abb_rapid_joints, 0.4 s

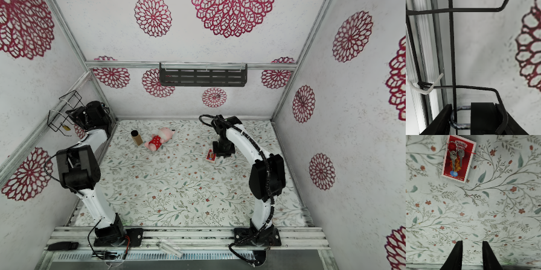R joints 23 108 99 -80 -1 23, 332 -159 160, 6 2 -100, 1 -100 -2, 23. L joints 13 114 86 25 -65 89, 466 572 306, 21 98 -2, -2 -1 -100, 50. Camera -135 -57 878, 65 -1 -76, 0 -100 1
T_ROB_R: MoveAbsJ [23.4,108.0,99.3,-80.3,-1.1,22.6], vmax, fine, tool0;
T_ROB_R: g_MoveTo 22.9;
T_ROB_L: MoveAbsJ [13.4,113.9,86.4,24.7,-64.8,89.2], vmax, fine, tool0;
T_ROB_L: g_MoveTo 50.3;

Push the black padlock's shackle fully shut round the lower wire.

T_ROB_R: g_MoveTo 21.9;
T_ROB_L: g_MoveTo 62.0;
